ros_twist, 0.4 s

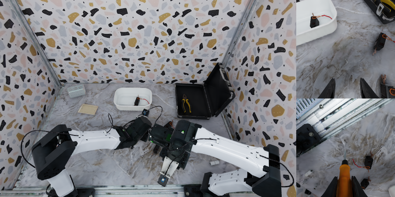R 89 -135 180, 1 -1 -100, 52 86 0, 20. L 299 -20 108, 68 -28 -67, -41 -91 -4, 42. Camera -145 -12 855, 66 -4 -75, -3 -100 3

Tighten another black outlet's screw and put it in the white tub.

right_twist: {linear: {x: 0.001, y: 0.000, z: 0.001}, angular: {x: 0.00, y: -0.02, z: 0.02}}
right_gripper: {position: 0.000}
left_twist: {linear: {x: -0.107, y: -0.023, z: -0.025}, angular: {x: -0.03, y: -0.11, z: -0.06}}
left_gripper: {position: 0.042}
